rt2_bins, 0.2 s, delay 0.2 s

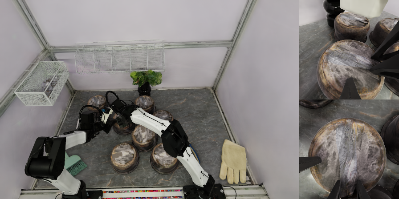R 385 96 99, 42 20 -89, 45 -89 2, 27. L 395 161 96, 58 -68 -46, -72 -69 12, 0. Camera -135 -46 893, 66 -1 -76, -5 -100 -2

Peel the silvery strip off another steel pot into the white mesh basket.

0 125 126 129 123 134 128 202 128 128 128 128 128 128 255
